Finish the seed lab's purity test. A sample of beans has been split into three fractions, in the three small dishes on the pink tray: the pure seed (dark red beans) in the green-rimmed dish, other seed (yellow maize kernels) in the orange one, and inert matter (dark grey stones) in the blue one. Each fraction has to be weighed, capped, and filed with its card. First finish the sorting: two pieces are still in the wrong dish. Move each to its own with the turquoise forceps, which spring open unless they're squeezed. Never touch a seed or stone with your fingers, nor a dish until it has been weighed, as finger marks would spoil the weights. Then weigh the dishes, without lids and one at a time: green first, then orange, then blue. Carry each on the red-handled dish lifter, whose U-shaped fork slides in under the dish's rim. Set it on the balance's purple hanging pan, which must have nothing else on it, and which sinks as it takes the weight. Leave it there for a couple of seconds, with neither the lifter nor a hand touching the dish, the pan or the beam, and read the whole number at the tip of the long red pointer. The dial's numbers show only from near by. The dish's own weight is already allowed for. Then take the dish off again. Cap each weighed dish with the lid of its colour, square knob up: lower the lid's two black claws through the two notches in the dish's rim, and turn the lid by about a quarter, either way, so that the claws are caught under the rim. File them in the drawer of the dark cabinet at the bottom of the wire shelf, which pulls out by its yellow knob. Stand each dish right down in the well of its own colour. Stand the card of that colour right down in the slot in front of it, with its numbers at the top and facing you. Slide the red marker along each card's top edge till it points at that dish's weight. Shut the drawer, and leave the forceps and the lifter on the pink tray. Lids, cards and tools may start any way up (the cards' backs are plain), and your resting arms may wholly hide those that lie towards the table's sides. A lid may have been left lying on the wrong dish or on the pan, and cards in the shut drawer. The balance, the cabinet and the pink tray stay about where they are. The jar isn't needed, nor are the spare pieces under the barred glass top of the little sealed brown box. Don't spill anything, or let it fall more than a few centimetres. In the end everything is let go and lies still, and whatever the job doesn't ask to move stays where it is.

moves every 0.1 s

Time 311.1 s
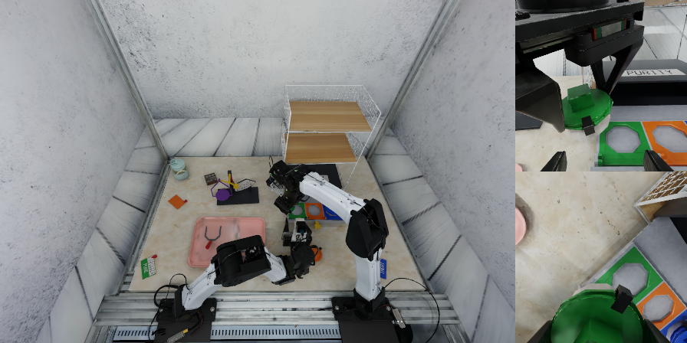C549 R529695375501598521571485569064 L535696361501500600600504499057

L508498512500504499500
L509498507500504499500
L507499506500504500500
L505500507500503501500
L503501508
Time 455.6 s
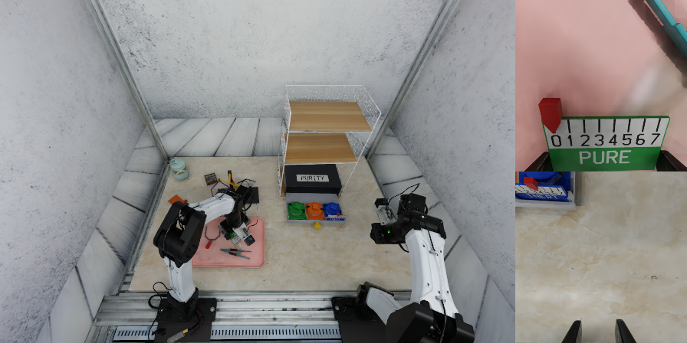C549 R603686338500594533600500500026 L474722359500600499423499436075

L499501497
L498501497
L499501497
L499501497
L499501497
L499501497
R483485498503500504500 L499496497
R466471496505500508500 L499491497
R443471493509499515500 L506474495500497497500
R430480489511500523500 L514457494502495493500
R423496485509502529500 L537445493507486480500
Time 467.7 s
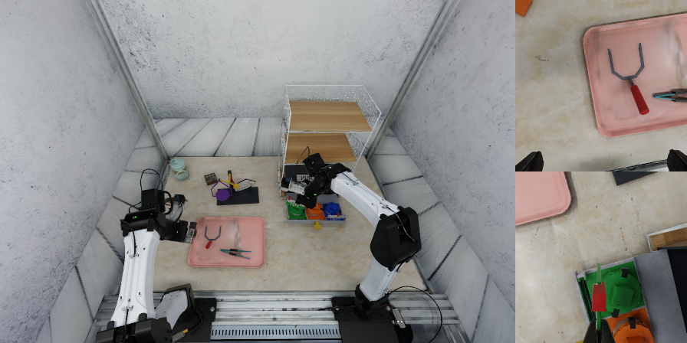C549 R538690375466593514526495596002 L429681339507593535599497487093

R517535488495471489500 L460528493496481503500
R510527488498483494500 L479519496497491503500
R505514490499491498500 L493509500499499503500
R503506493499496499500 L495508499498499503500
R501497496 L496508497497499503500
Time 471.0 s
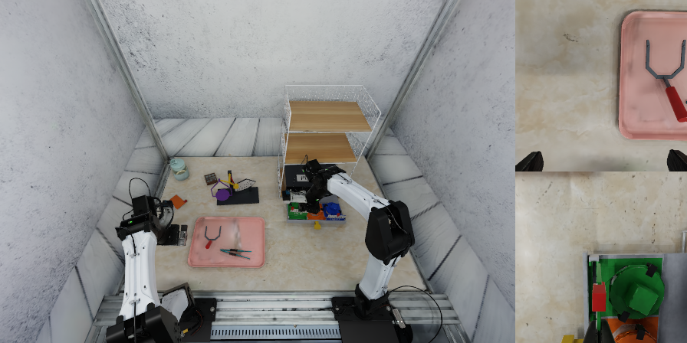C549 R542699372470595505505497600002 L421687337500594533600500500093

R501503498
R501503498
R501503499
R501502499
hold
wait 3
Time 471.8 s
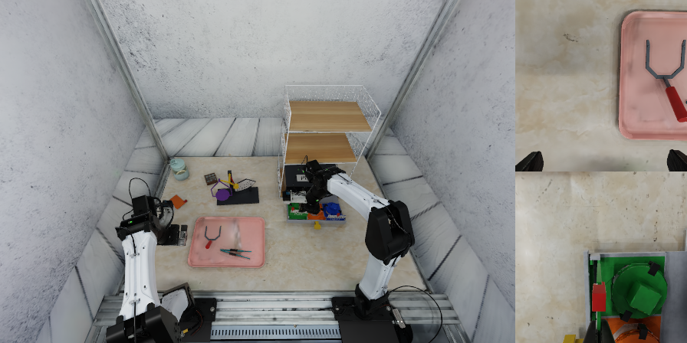C549 R542700371471596504506498600002 L421687337500594533600500500093

hold
R500504500499500500500
R500507500498500500500
R500509500497500499500
R499511500497499499500
R499514500496499499500
R500516500495500499500
R500513500496500499500
R499510500
R499507500
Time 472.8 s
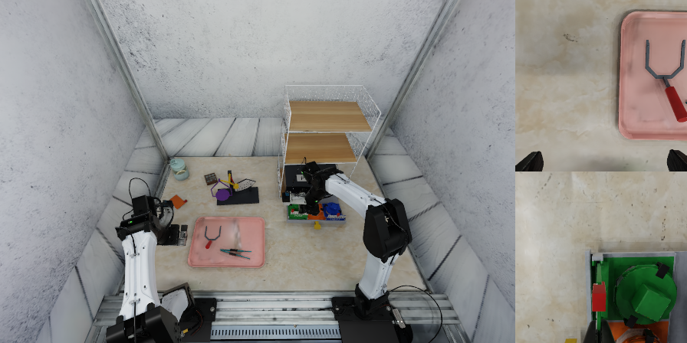C549 R542702371472596501506500600002 L421687337500594533600500500093

R499507500
R499507500
R499507500
R499506500
R499505500
R500505500
R500505500
R500505500
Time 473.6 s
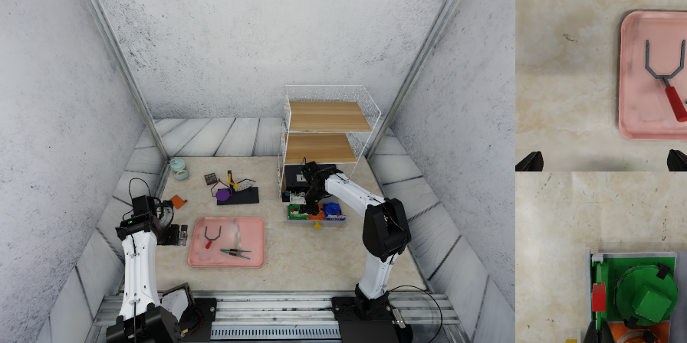C549 R542703371472596501506501600002 L421687337500594533600500500093

R499505500
R499505500
R500505500
R500505500
R500505500
R500505500
R500501500500499500500
R500497500502499501500
R501493500503500501500
R501490500504500502500
R501490500504500502500
R501490500504500502500
R501490500504500502500
R501490500504500501500
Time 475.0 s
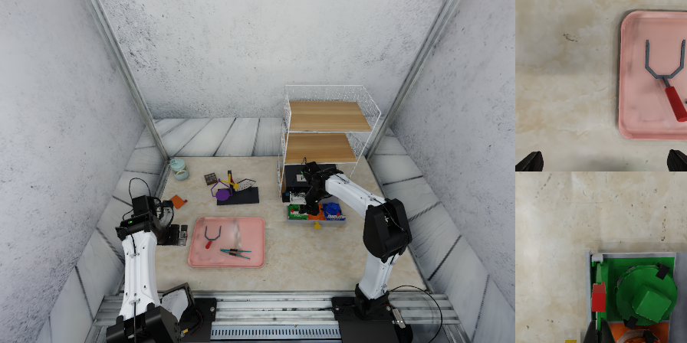C549 R542703371472596502506500600002 L421687337500594533600500500093

R501490500503499501500
R501491501
R501492501
R500494500
R499496500
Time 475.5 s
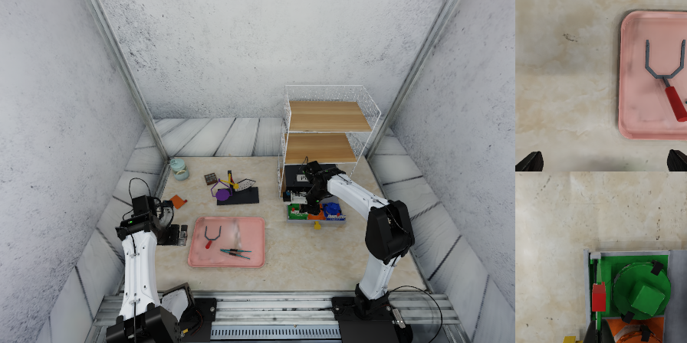C549 R543701371471596504506498600002 L421687337500594533600500500093

R499497500
hold
R499498501
R499498501
hold
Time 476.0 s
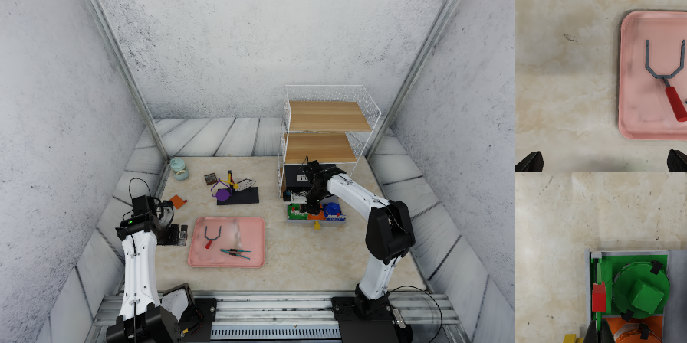C549 R543700371471596504506498600002 L421687337500594533600500500093

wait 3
R500504500499501500500
R500507500498501500500
R500508500
R500511499497500499500
R500514499496500499500
R500515499496500499500
R500515499496500499500
R500513499496500499500
R500511499497500499500
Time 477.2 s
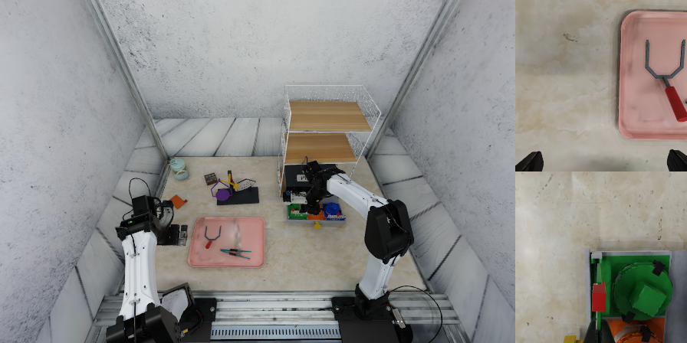C549 R543701371472596503506499600002 L421687337500594533600500500093

R500511499497500499500
R500510499497500499500
R499509499
R499506499
R500506500
R500506500
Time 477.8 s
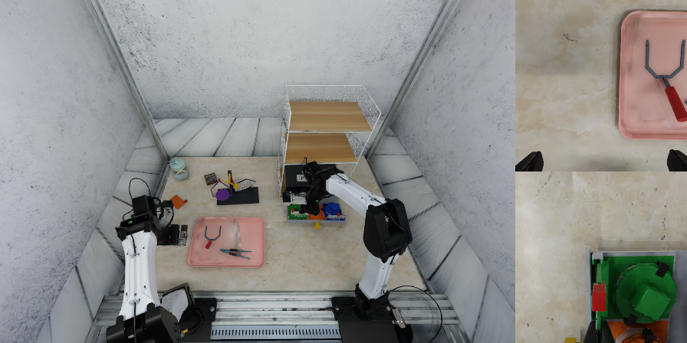C549 R543702371472596501506500600002 L421687337500594533600500500093

R500506500
R500506499
R500505499
R500505499
R500505500
R500505500
R500505500
R499502500500500500500
R498498500501500501500
R497494500502500501500
R497491501503500501500
R497491501503501501500
R497491501503501501500
R497491501503500501500
R497491501503500501500
R497491501503500501500
R497491501503500501500
R498491501503500502500
R499492501503501501500
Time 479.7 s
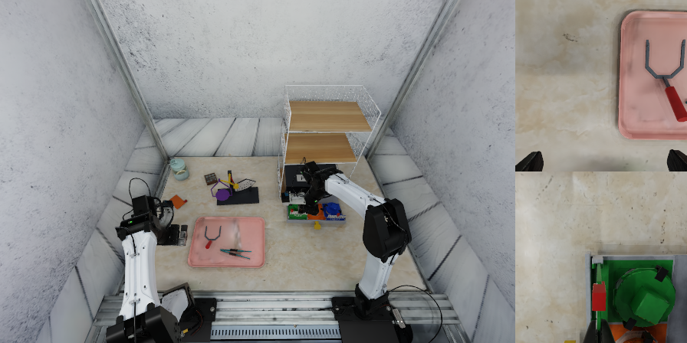C549 R542702371472596502505499600002 L421687337500594533600500500093

R501492501
R502495500
R502498499
R502501499
R502502499
R502502499
R502502499
R502502499
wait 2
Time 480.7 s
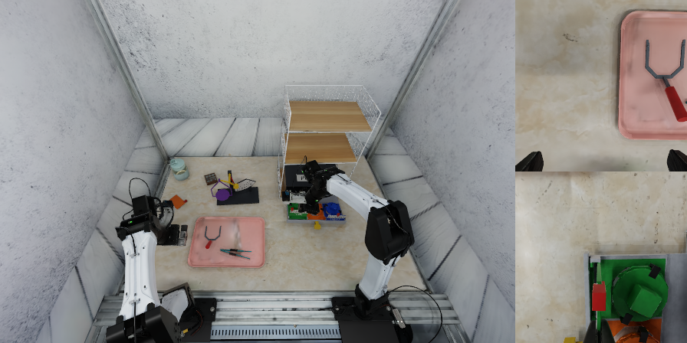C549 R542700371471596504506498600002 L421687337500594533600500500093

hold
hold
hold
R500500499
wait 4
R500502500499500500500
R500505499498500500500
R500507499
R500509499497500499500
R499512499496500499500
R499512500496500499500
R499512500496500499500
R499511500497500499500
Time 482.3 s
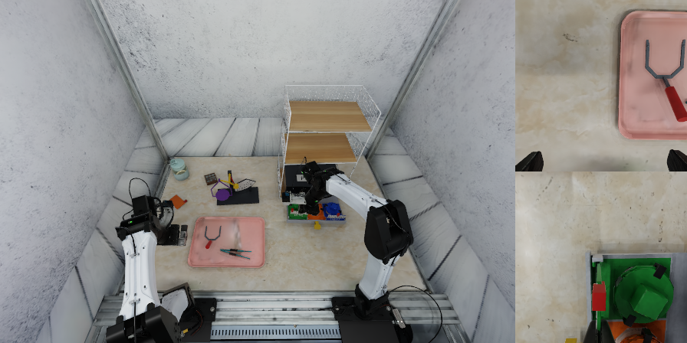C549 R542701371472596503506499600002 L421687337500594533600500500093

R499509500497500499500
R499509500
R500507500
R500504500
R500504500
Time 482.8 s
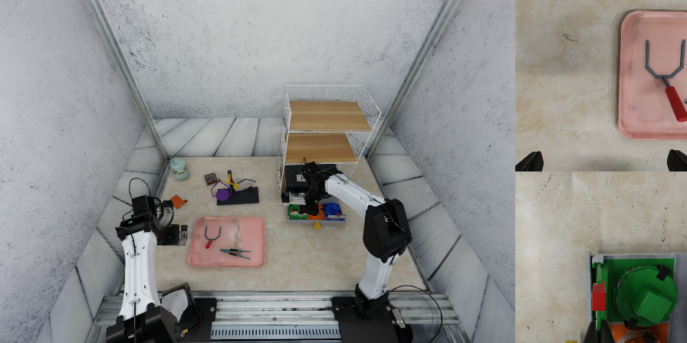C549 R542703371472596502506500600002 L421687337500594533600500500093

R499504500
R499504500
R500504500
R500503500
R500503500
R500503500
R500503500
R500503500
R500500500501500501500
R500496499
R500493499503500502500
R501490498504500502500
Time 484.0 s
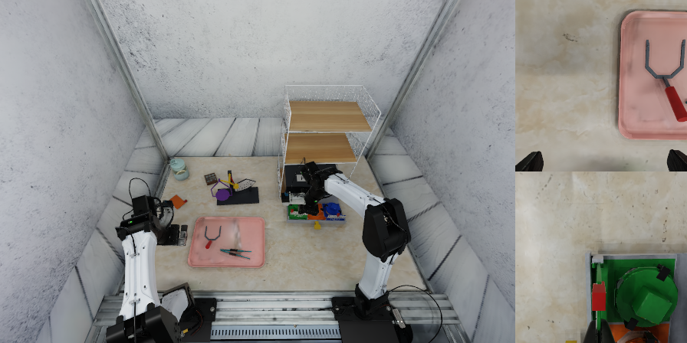C549 R542703371472596501506501600002 L421687337500594533600500500093

R501490498504500502500
R500490499503500502500
R500490499503500502500
R500490499503500502500
R500490499503500501500
R500490499503500502500
R500490499
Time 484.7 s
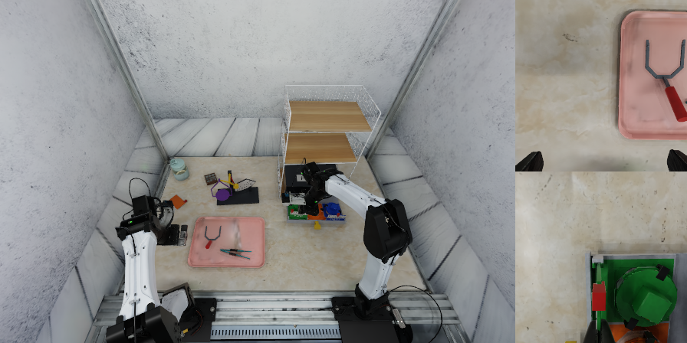C549 R542703371472596502506499600002 L421687337500594533600500500093

R500491499
R500491500
R500493500
R500496500
hold
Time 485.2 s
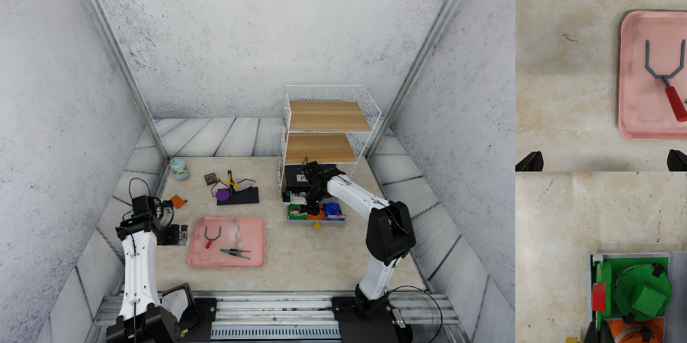C549 R542700371471596504506497600002 L421687337500594533600500500093

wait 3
R500503500499499499500
R500505500498499499500
R500506500
R499509501497499499500
R499512501497499498500
R499513501497500498500
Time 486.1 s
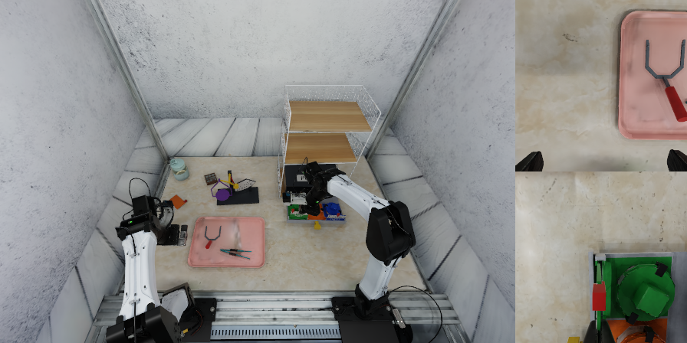C549 R542701370471596503506499600002 L421687337500594533600500500093

R500512501497500498500
R499510501497499498500
R499510501
R499510502
R499508502
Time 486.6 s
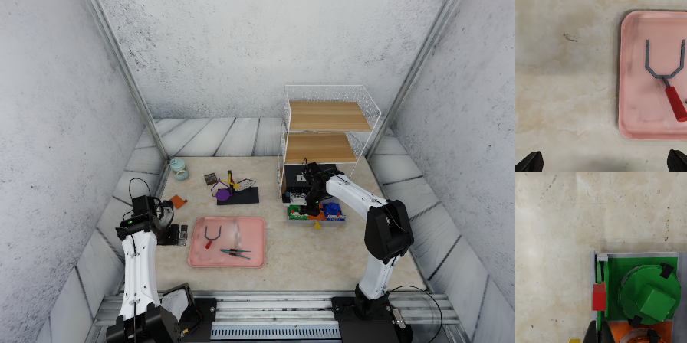C549 R542702370472596501506501600002 L421687337500594533600500500093

R499506502
R500505501
R500505501
R501505501
R501505501
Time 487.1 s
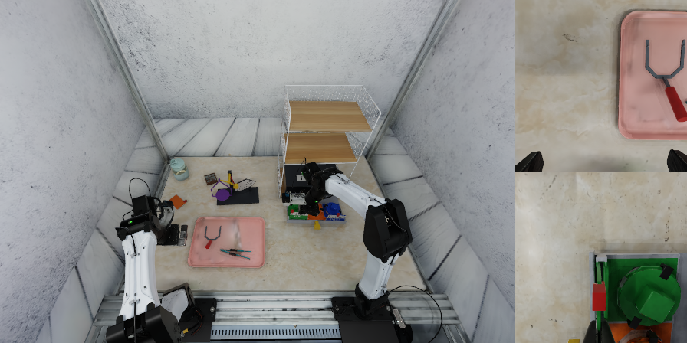C549 R542702370472596500506501600002 L421687337500594533600500500093

R501505501
R501505501
R501505501
R501505501
R501504501
R501504501
R500501501501500500500
R500498501502500500500
R500494502503500501500
R501491502504500501500
R501491502504500501500
R500491502504500501500
R500491502504500501500
R500491502504500501500
R500491502504500501500
R500491502504500501500
R500492501504500501500
R501492500503500501500
R501492499
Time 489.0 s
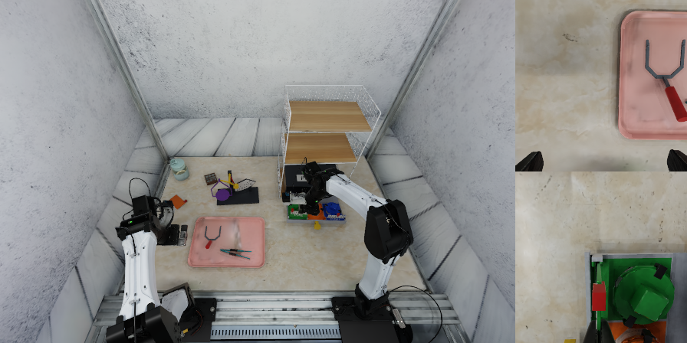C549 R542701371471596503506498600002 L421687337500594533600500500093

R500494499
R500497498
R500499498
hold
hold
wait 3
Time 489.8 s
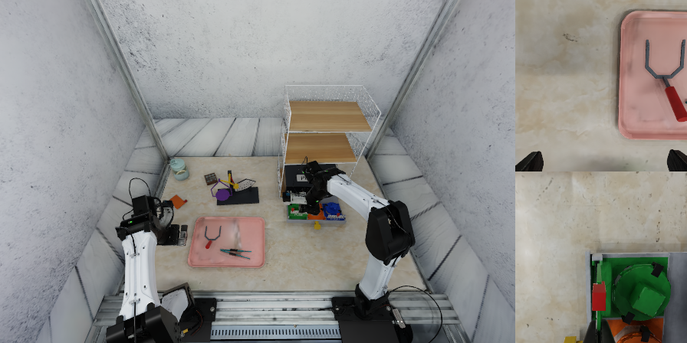C549 R542701371471596504505497600002 L421687337500594533600500500093

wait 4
R499502500499500500500
R499505500
R499506500498500500500
R499509500497500499500
R499512500497500499500
R499512500496500499500
R500512500497501499500
R500512500497500499500
R500511500497500499500
R500511500497500499500
R499511500497500499500
R499510500497500499500
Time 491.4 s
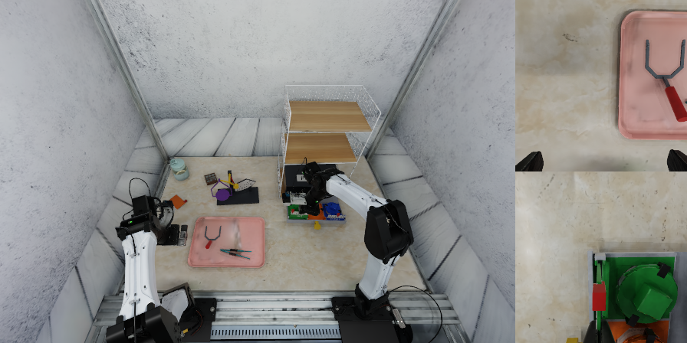C549 R542702371472596502505500600002 L421687337500594533600500500093

R500506501
R500504501
R500504501
R499504500
R499504500
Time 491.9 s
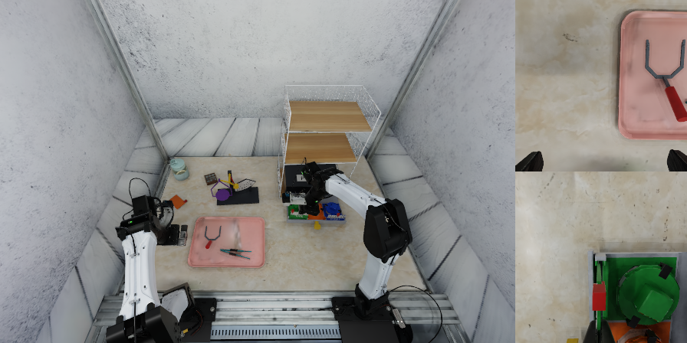C549 R542702371472596501505501600002 L421687337500594533600500500093

R500504500
R500504501
R500504501
R499504500
R499504500
R500504500
R500500502501501500500
R500497503502500501500
R499494503
R499491504504500502500
R498491504504500502500
R498491504504500501500
R498491504503500501500
R498491504504500502500
R499491504504500502500
R499491504504500501500
R498491504503500501500
R499491504503500501500
R500492503
R500493501
R500493500
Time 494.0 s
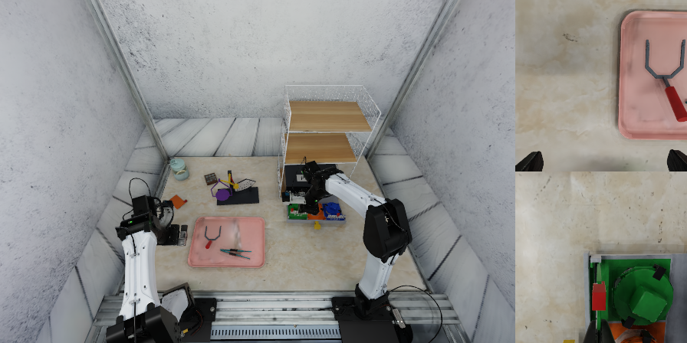C549 R542702372471596502505499600002 L421687337500594533600500500093

R500494500
R500495500
R501498499
hold
R501501498
R501501498
R501501498
hold
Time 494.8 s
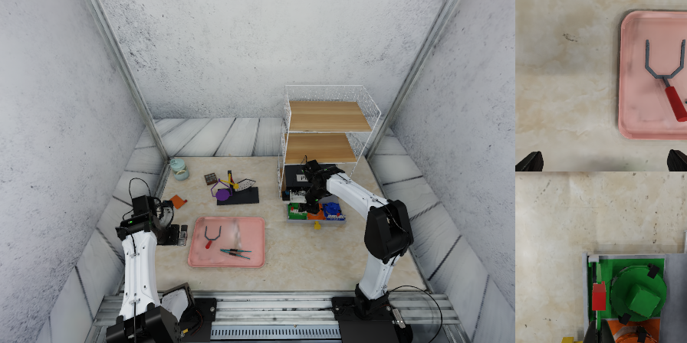C549 R542700372471596504505498600002 L421687337500594533600500500093

hold
hold
hold
hold
R500500500
R501499500
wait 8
R500499502
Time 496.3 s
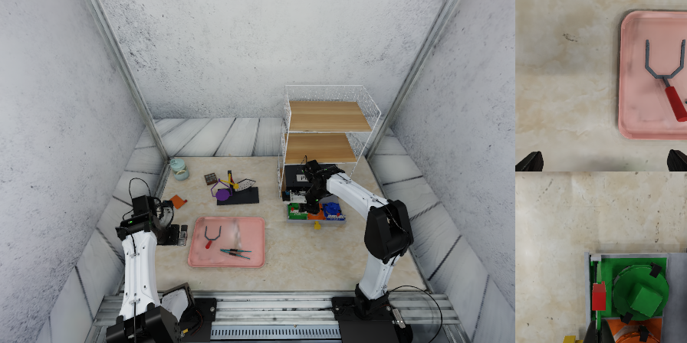C549 R542700372471596503505498600002 L421687337500594533600500500093

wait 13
R501505499499501500500
R501508499498501499500
R500510499
R500513498497500499500
R500516498496500499500
R500518498495500498500
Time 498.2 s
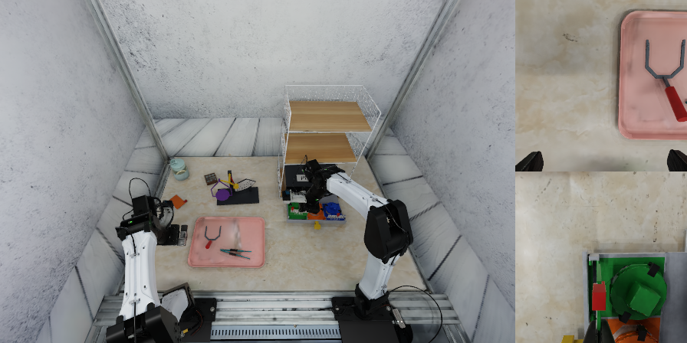C549 R542700372471596503505499600002 L421687337500594533600500500093

R500516498495500498500
R500513498497501499500
R500509499
R500508499
R500508499
R500508499
R500507499
R500507499
R500507499
R500507499
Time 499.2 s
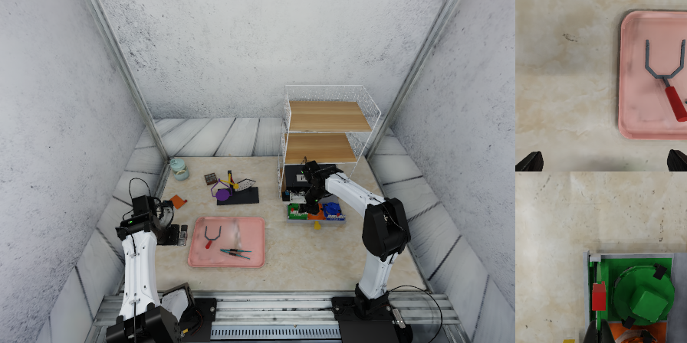C549 R542702372471596501506501600002 L421687337500594533600500500093

R500507499
R502507499
R502506499
R502506498
R502506498
R502506498
R502502498500500498500
R502498498501499499500
R502494498502499499500
R502490499504499500500
R502490500504499500500
